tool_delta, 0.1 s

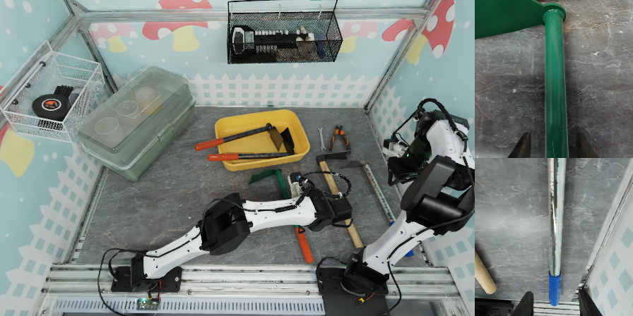R 515 699 395, 3 99 -12, 99 -1 13, 34. L 185 782 359, -14 76 63, 98 0 21, 36. Camera 829, 0 82 57, 100 0 0

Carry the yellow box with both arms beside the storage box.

R500500500500500500501 L552481470501496501501
